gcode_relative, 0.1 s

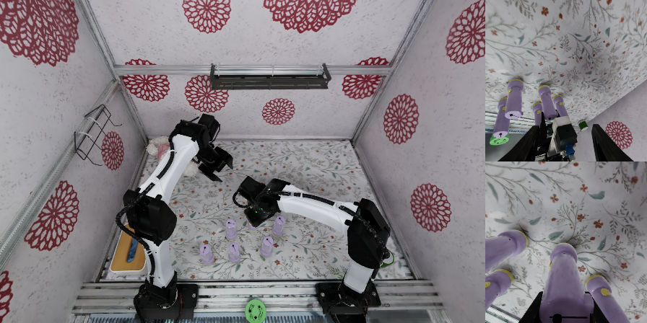R 239 -3 116, 19 12 -98, 55 -83 0, 37. L 354 112 241, 7 -42 -90, 69 -63 35, 58. Camera -131 53 888, 64 -1 -77, -1 -100 0

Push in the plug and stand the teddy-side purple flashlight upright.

T1 G91 G1 X-0.2 Y0.1 Z0.3 A0.0 B0.0 C0.0 S0.0
T2 G91 G1 X0.0 Y0.0 Z0.0 A0.0 B0.0 C0.0 S58.9
